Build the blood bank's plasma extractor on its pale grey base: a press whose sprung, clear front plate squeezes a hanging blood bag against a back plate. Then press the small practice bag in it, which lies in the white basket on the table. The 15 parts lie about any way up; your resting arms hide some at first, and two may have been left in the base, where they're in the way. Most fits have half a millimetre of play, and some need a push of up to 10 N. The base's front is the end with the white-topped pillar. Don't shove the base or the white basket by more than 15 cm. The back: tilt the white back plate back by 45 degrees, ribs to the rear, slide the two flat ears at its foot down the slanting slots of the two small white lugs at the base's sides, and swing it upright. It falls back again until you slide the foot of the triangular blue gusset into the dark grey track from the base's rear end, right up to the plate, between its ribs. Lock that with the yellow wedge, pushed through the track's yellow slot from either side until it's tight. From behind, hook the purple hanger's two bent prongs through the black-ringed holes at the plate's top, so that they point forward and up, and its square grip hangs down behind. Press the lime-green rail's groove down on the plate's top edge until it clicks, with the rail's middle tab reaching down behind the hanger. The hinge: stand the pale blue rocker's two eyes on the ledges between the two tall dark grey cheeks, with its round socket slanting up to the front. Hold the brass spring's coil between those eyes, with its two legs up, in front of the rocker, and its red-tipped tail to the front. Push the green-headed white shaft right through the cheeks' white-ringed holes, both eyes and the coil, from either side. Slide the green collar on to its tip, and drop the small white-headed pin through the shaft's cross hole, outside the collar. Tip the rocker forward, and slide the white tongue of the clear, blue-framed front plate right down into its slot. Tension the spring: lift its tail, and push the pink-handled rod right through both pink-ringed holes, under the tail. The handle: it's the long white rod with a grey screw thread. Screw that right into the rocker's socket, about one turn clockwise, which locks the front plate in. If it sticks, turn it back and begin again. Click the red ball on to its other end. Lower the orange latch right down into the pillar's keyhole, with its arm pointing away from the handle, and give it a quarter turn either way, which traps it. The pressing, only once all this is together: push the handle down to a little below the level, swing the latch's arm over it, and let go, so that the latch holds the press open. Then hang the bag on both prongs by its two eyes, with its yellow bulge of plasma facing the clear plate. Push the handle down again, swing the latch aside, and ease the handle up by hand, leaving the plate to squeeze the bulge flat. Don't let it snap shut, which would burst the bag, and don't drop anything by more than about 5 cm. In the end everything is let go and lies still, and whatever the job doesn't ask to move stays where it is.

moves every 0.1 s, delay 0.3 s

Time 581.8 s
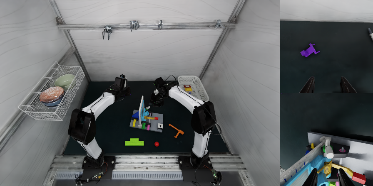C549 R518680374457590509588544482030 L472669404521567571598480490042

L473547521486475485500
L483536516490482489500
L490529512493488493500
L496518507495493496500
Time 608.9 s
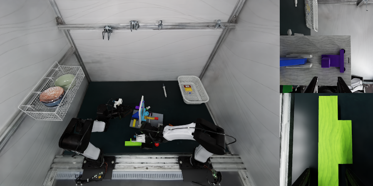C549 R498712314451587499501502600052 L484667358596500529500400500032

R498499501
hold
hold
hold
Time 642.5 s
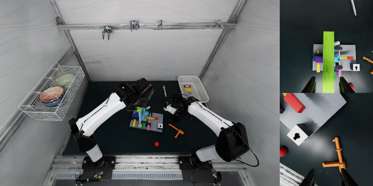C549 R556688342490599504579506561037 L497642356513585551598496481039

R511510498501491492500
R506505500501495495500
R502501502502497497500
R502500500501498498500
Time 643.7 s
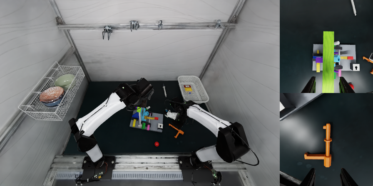C549 R565694340508600504564492576037 L497642356513585551598496481039

R503514499
R505526499
R506532501501501500500
R502522507503501501500
R500519512504501502500
R499517513504501502500
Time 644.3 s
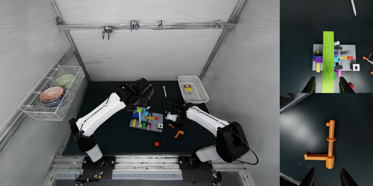C549 R566699337509600502563493577037 L497642356513585551598496481039

R500519510
R500516509
R500513509
R500511509
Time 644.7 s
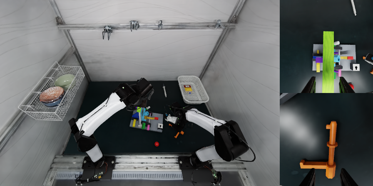C549 R567705337508600503563492577037 L497642356513585551598496481039

R500512507
R501512506
R501512506
R501510506
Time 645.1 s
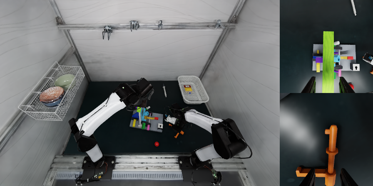C549 R566708338508600504563492577037 L497642356513585551598496481039

R501507506
R501505505
R501504505
R501504504
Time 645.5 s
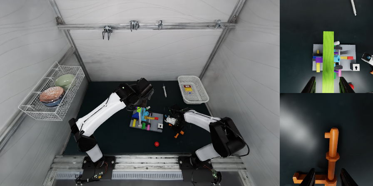C549 R567711338508600504563492577037 L497642356513585551598496481039

R501503503
R502503503
R501503502
R500502502
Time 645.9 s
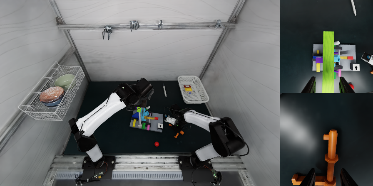C549 R567711339508600505563491577037 L497642356513585551598496481039

hold
hold
hold
hold
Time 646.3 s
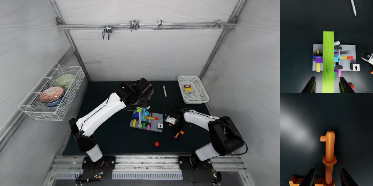C549 R567712339508600505564491576037 L497642356513585551598496481039

R500500500500500500464
R500500500500500500464
R500500500500500500486
R500500499500500500492
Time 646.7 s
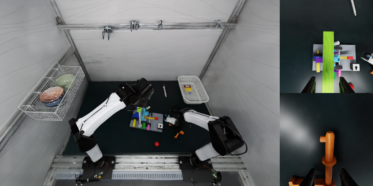C549 R567712340508600505564491576026 L497642356513585551598496481039

R500500499500500500492
R500500499500500500492
R500499500
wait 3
R500491500 L504494495501507502508
R500482500 L509488490502513503508
R500466499499508502492 L518488487504524506505
R498451501500515505492 L523494486506533508500
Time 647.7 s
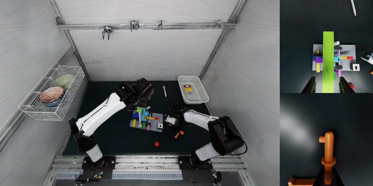C549 R567712339508600505564491576009 L497642356513585551598496480040

R497453499499525509492 L527502487508538511500
R497464492496532512492 L529504490510541510500
R496477486492537514492 L531504489512542509500
R494481486491539515492 L531501489514542508500
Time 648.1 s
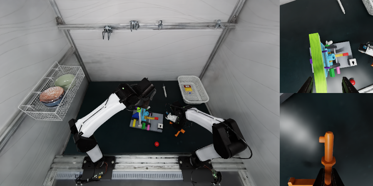C549 R567703341506600506569491571009 L503639353521583551591501460047

R491479490492539516492 L531499488517542506500
R489477493493540516492 L531498488519542505500
R488477495493540516492 L530499488520542504500
R488477496492540516492 L531499488522542504500
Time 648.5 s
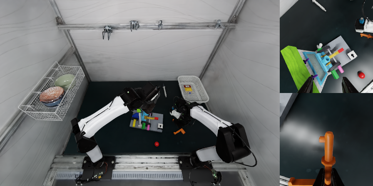C549 R567697338497600500590503544009 L512644350532582547568515428047

R488477496491540516492 L531500487523541503500
R488476497491540516492 L530500486524541502500
R488475497490540516492 L529500485525540501500
R488475498490539516492 L528500485527540501500
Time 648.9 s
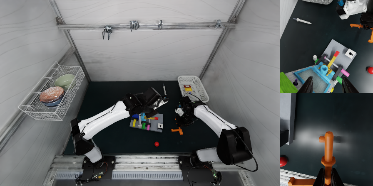C549 R566693336483599497598517506009 L520648346544578544533532411047

R488474499489538516492 L527500483528539500500
R488474499488537515492 L526500482529539499500
R488475500489533514492 L524501480530538498500
R489476500490529513492 L523501479531537497500
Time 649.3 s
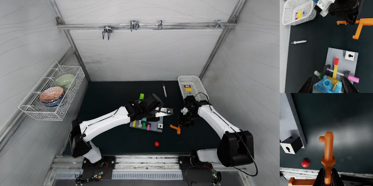C549 R565688336470595497590527466009 L528654342555573540496550414047

R491480500492523511492 L522501478532537496500
R492482500494518510492 L521501478533536496500
R493485501497512507492 L519501477533535495500
R494487501499507505492 L518502476533533494500
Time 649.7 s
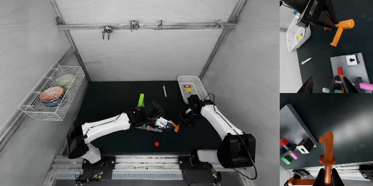C549 R563684335459591498572531437009 L533662336566567535465568436047

R495488502500504504492 L517500478530529493500
R496489502501502504492 L516498481528526493500
R496489502502502503492 L517495487522520492500
R496490502502501503492 L518497491517515493500
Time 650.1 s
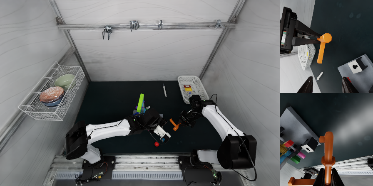C549 R562683335455589499563530428009 L536669331574560529449579466047

R497491502502501502492 L514498493510510495500
R497494501 L508501494506507497500
R499498500 L503500494503505497500
L501500494501504498500
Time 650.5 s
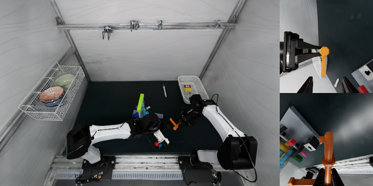C549 R562681335454589500561532427009 L541670327582551525448586495047

L500502494500503498500
L500503494
L500502495
L501499497
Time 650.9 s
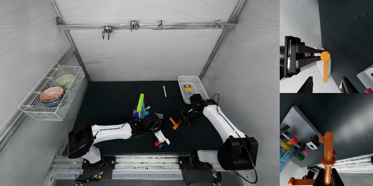C549 R561680336453588501560533427009 L543670327584548524450587502047

L501497498
hold
hold
hold
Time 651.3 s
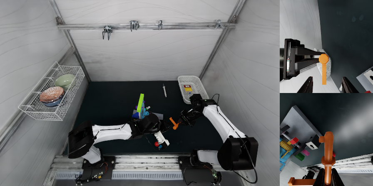C549 R561680336453588501560533427009 L543670326585547523451587502047

hold
L501504501505503495500
L502508503509506489500
L504511504513508484500
L508508506516509481500
L511502510518509478500
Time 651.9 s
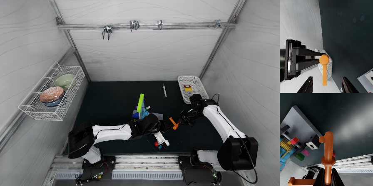C549 R561680336453588501560533427009 L543671325586546522452588503047

L511496510519510476500
L511491509520510474500
L509490507520511474500
L512486506516508479500
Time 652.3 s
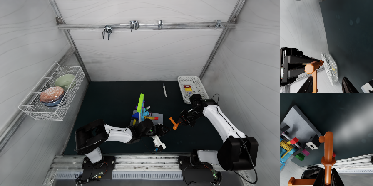C549 R561680336453588501560533427009 L543681325593532517465592518047

L513482505512505485500
L514478504508502489500
L512481506505500492500
L511491506503499496500
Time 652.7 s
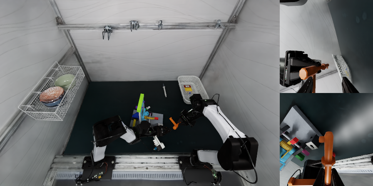C549 R561680336453588501560533427009 L546684326599513510485593532047

L510500506
L512502507
L513502506
L513503507
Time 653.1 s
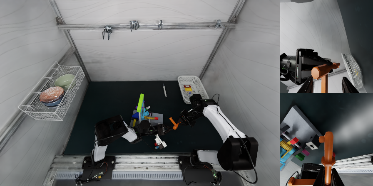C549 R561680336453588501560533427009 L549679327599504510493593537047

L509504507
L506506507
L504508506499498502500
L504508506499498502500
